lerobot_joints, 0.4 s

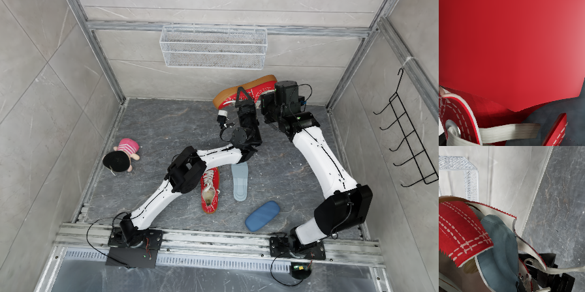R joints 20 87 87 -29 2 90, 438 -154 331, 83 26 -49, -46 -17 -87, 3. L joints -52 147 118 78 -60 -62, 476 -74 323, 89 27 38, -43 18 89, 85. Camera -174 -27 938, 56 3 -83, 6 -100 0
{"right_j1.pos": 19.9, "right_j2.pos": 87.3, "right_j3.pos": 86.9, "right_j4.pos": -29.0, "right_j5.pos": 2.4, "right_j6.pos": 89.6, "right_grip.pos": 4, "left_j1.pos": -52.4, "left_j2.pos": 147.2, "left_j3.pos": 118.2, "left_j4.pos": 77.8, "left_j5.pos": -59.9, "left_j6.pos": -61.9, "left_grip.pos": 91}

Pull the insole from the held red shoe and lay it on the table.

{"right_j1.pos": 20.4, "right_j2.pos": 85.6, "right_j3.pos": 84.7, "right_j4.pos": -30.7, "right_j5.pos": 0.9, "right_j6.pos": 93.3, "right_grip.pos": 0, "left_j1.pos": -51.6, "left_j2.pos": 146.9, "left_j3.pos": 118.1, "left_j4.pos": 77.0, "left_j5.pos": -60.0, "left_j6.pos": -62.2, "left_grip.pos": 48}
